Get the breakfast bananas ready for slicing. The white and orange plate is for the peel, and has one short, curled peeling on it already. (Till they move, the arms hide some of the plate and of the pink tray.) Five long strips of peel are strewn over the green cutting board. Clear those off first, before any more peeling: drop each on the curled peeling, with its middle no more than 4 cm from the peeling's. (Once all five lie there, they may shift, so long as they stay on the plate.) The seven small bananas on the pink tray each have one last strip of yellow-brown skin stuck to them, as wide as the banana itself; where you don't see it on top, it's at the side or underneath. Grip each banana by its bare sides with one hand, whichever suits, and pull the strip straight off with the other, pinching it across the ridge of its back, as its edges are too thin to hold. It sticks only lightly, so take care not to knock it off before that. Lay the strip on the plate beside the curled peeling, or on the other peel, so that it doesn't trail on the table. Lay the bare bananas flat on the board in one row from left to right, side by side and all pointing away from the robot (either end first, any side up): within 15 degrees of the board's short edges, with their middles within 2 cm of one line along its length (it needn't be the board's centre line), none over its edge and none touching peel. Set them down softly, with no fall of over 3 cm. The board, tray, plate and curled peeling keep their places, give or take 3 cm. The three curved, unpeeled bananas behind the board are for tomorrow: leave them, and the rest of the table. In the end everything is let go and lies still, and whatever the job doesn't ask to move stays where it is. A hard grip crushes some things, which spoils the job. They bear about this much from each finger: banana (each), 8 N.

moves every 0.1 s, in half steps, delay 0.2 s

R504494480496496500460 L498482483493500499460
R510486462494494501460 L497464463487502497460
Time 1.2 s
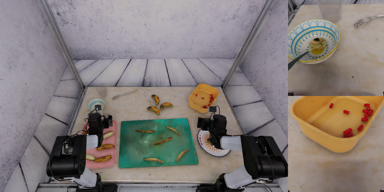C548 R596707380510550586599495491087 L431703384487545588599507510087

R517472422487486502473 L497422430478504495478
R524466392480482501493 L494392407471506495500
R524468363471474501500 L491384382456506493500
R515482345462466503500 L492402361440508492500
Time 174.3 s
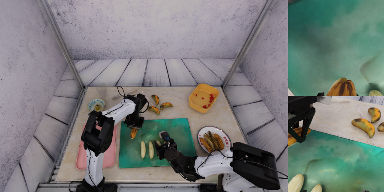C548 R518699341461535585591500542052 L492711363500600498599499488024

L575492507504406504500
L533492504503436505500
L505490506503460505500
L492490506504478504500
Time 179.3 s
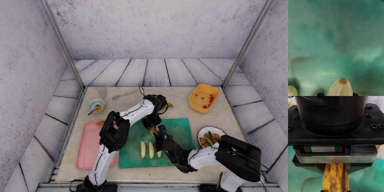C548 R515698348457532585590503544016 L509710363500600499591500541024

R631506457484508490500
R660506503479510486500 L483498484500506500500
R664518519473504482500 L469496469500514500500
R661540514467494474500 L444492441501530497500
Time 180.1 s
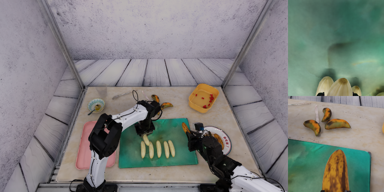C548 R567692349476541588597502526016 L494710348496600495596505526024

R596562441464458491500 L462528463507540492500
R552552452479454499500 L489544492505528493500
R517548467495454503500 L504552509505518493500
R478546478505456502500 L516546519507510492500
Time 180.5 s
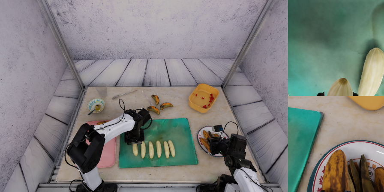C548 R596706343483564575598499522016 L483712337497600496600503507024

R471540486510466502500 L518546518506506495500
R472520494512476501500 L514546515503504496500
R481498503513484503500 L512548512
R483490502510488502500 L511538508
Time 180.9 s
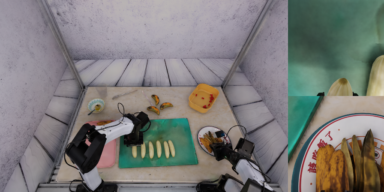C548 R594716339472566570593501537016 L484717339499600499600501503024

R482492500505490506500 L508528507
R482496495504492507500 L508518507
R481496494502492508500 L507516505
R484498495501494506500 L506516504
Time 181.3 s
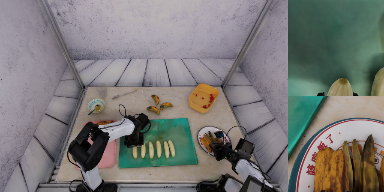C548 R594715340471564571592498539016 L485720339500600500600500503024

R488498495500496504500 L506516504
R493500495 L505514502
R496502496 L504510500
R496502497 L503504501
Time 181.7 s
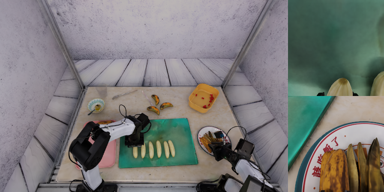C548 R593714340467562571591500542016 L485721340499600499600501502024

hold
hold
hold
R502502499498502501514 L501500497499500498515
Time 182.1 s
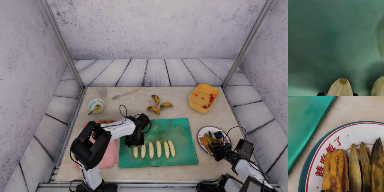C548 R592715340467562571591500542016 L485722340500600500600500502024

R502502499498502501514 L501500497500500500515
R502502499500502500508 L501500497500500500508
hold
hold
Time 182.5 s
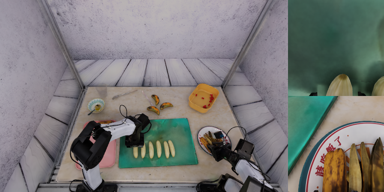C548 R592715340467562571591501542030 L485722340500600500600500502038

hold
R502476504 L502476499
R502456504 L502452499
R478432524503502501500 L484416512501484497500
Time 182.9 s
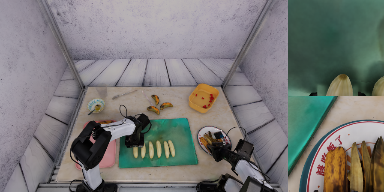C548 R592715339467562571591501542030 L485722340499600500600501502038

R454416543504502504500 L469384527506468495500
R411438555505502511500 L431400550510434493500
R392460562505512515500 L399434561510410493500
R379474553511518517500 L380470564505394493500
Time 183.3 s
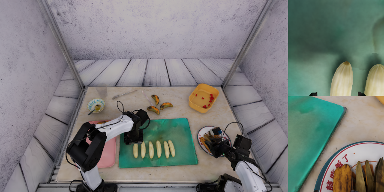C548 R583704343462559571588500548030 L482710345502600503599497514038

R379478544513528518500 L380484568507388492500
R383474529519534520523 L386484572511386490500
R382462523527536522523 L392484578514386488500
R382456518530538525511 L393482586517384489500
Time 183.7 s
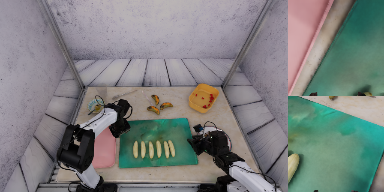C548 R556705344453557567584505554041 L461708355502600505576495565038

R381452517531538527500 L392482594517384489500
R385444521533538531500 L397486594515388490500
R384426526535536534500 L400488587516394492500
R402414533534532537500 L421488570513414494500
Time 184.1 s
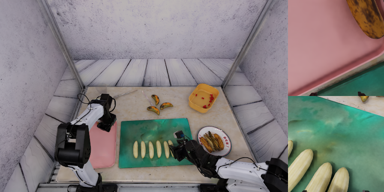C548 R534710338454555570585504553052 L442707367501599512528488595038

R425424528528528533500 L438488555512430496500
R464442527520524526500 L462488537508454498500
R484458521513518518500 L478490522507472501500
R495464521512514514500 L487492513504484503500
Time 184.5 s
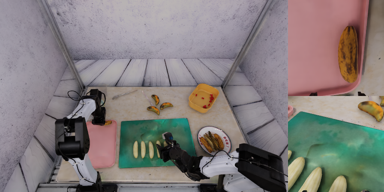C548 R519704339455542579588508547052 L432706375500599516491484598038

R493470517510512511500 L488492512504490503500
R492472515509510509500 L487492511504492503500
R493474512508508507500 L487490511504494503500
R492478511508506507500 L487492511504494503500
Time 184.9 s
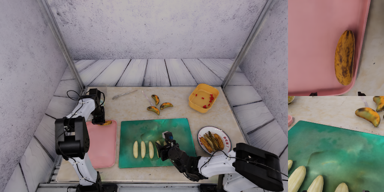C548 R520702340457539581590510543052 L432706376500599517487484598038

R496486506504504504500 L490494507
R497494504 L495500503
hold
hold
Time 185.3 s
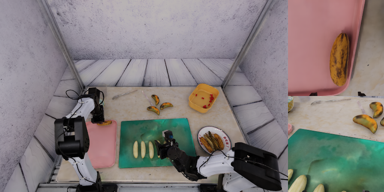C548 R519700342458535584591512541052 L431705377498598518484482597038

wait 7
L496512504498502501500
L489526510
L485538514500504500500
L484540517501508502500
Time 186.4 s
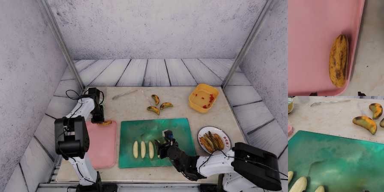C548 R519699342458535584591512541052 L430707377498598517483482597038

L487538515503508501500
L494540510500510500500
L498538505500508500500
L501536502499506498500
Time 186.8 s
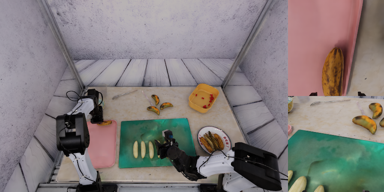C548 R519699342458535584591511541052 L427712380497598518484482597038

L502532499
L504530498
L504530498
L505530497499506498500
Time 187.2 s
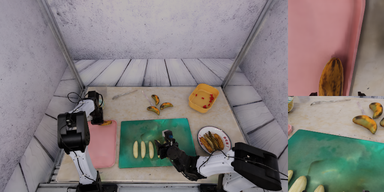C548 R519699342458535584591511541052 L426717381497598518485481597038

L506532495499506498500
L505532493
L505532493
L505530493
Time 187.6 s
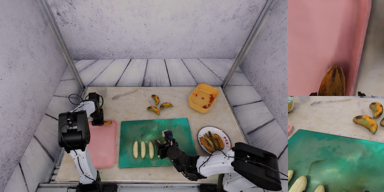C548 R519699342458535583591511541052 L426720381497598519485481597038

L506522495
L506516495
L505510497499504498495
L505508497
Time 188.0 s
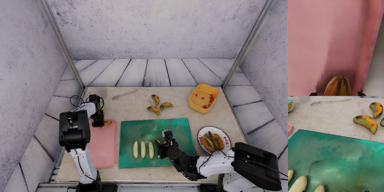C548 R519699342458535583591511541052 L426723381497598519485481597038

L506508495
L506508495
L506508495496504497488
L506508495496504497488
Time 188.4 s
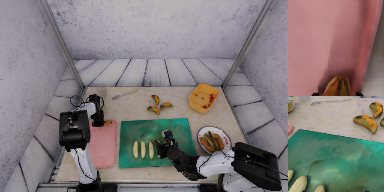C548 R519699342458535583591511541052 L426723381497598519485481597034

L505508493496504497494
L505508493496504497500
L507508492
L505508493
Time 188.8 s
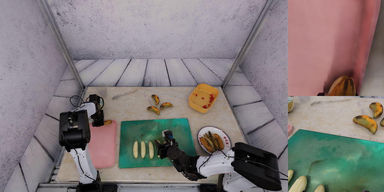C548 R519699342458535583591511541052 L426723382497598520486480597024

L505508493
L505506493
L504506494
L504506496
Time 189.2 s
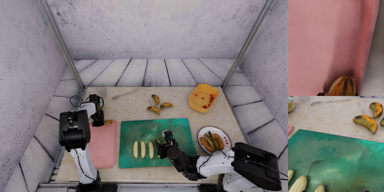C548 R519699342458535583591511541052 L426723382497598520487480597024

L504506496
L504506496
L504506496
L504506496
L504480496
L504456496
L521410492496508500500
L536366491496516502500
L585374491501540506500
L637398479504562507500
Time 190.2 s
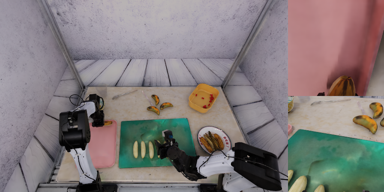C548 R519699342458535583591511541052 L428719379500599513489487599024

L671436462499578507500
L674460459495582509500
L666468460495580509500
L662468467497580508500
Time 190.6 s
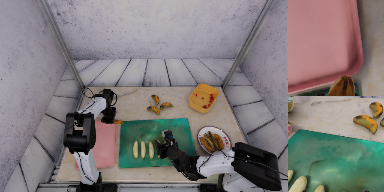C548 R519699342458535583591511541052 L454711375503600509527491596024

L664472475499580507500
L666478474498580505500
L658480473496576506500
L649478473496574506500
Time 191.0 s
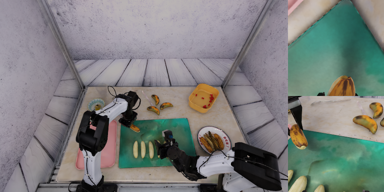C548 R519699342458535583591511541052 L483711368502600503566496575024

L615474479498560505500
L584472481497546504500
L541472489499528503500
L511470499504512503500
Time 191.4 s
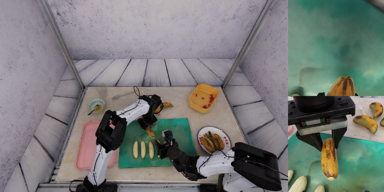C548 R519699342458535583591511541052 L507712363501600498588500547024

L496472502505506502500
L498470505505502502500
L501470506506502499500
L502470508506500499500
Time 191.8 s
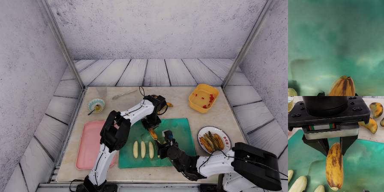C548 R519699342458535583591511541052 L508713362500600496591502542024

L502474508508500498500
L502478508508500498500
L501482506506500499500
L501482506506500499500
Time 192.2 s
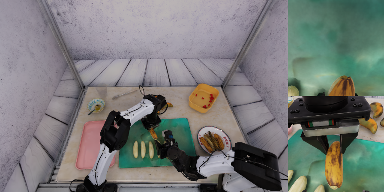C548 R519699342458535583591511541052 L508711363499600496591502542023

L503482505
L502484504
L501488502
L501492502
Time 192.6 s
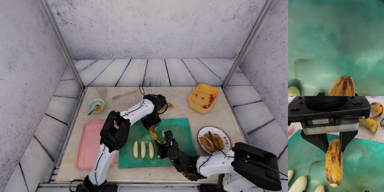C548 R519699342458535583591511541052 L508710363499600498591502542023

hold
hold
hold
hold
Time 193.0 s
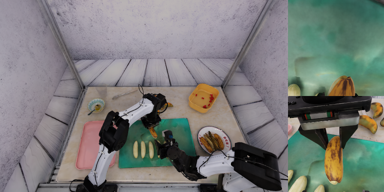C548 R519699342458535583591511541052 L508709364500600499591501542023

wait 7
R491500509495502507500
R481502521490504516500
R473506536488506517500
R473518545488504512500
R477524547493504508500
R480524546496500504500
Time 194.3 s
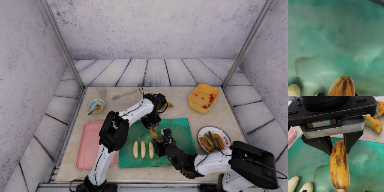C548 R515699345457536583590519538052 L508709364500600499591501542023

R482520540
R486516538
R487516533
R488518530
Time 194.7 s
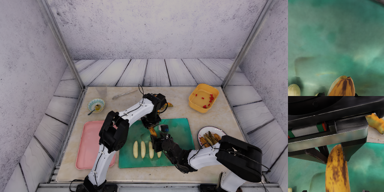C548 R513703352457537583590522537052 L508709364500600499591501542023

R493514521
R495508513
R497504508
R497506508
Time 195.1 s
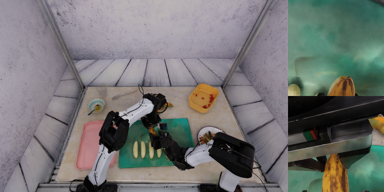C548 R512704354457537582590523537052 L508709364500600499591501542023

R499508507
R499508507
R501508506
R501504506
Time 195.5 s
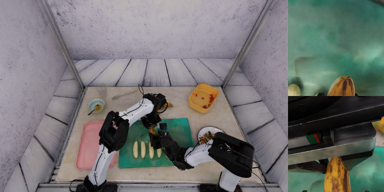C548 R511705355456537582590523538052 L508709364500600499591501542023

R500500504500500500462
R500500500500500500462
R500500500500500500481
hold
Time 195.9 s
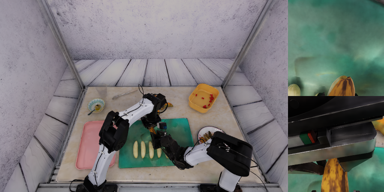C548 R511705355456537582590522538017 L508709364500600499591500542023

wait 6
R502484495
R505466491
R517456462
R529448437
R546450404503504505500 L493504504
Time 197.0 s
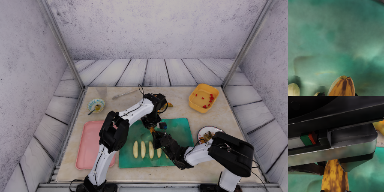C548 R513704355457539582590520538016 L509708363501600499591500541023

R558456387504506507500 L485506519507496505500
R600468417499510503500 L478506540513494505500
R650498466492518488500 L483506524506496504500
R688520510487524478500 L475506495501504502500
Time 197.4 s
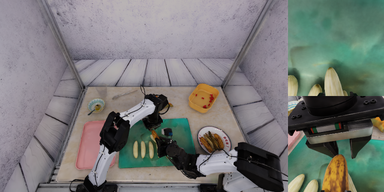C548 R518694337451535580587524543016 L509708362501600498591500541023

R694534522483522470500 L465504470498512501500
R687548517478512464500 L435498445498522501500
R676560504472504462500 L418470438504532494500
R665570492470496461500 L406454437508538489500
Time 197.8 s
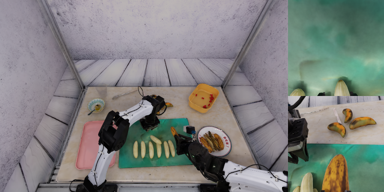C548 R550689345469536588595522524016 L502714359495600495592506539023

R652576483467488465500 L404454438510544488500
R640582475466482472500 L404468436508546489500
R624576472470476479500 L405478431505548493500
R608558475478470487500 L430500448504540494500
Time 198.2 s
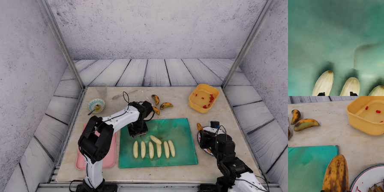C548 R586694348493548588600508504016 L484709347497600497597503524023

R603540487486466489500 L454518465504534494500
R573532499498466492500 L483534484504524494500
R550534506508466489500 L499540494504516494500
R509542505513470489500 L508532503505512493500
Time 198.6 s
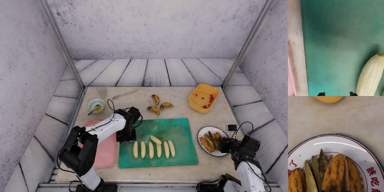C548 R612707344496564577600505501016 L473712339497600497599504510023

R496538504515478490500 L509530505505508493500
R486522503513484494500 L507530501504506494500
R485510501510488497500 L506532499500504496500
R488496504509492500500 L506522499500504496500
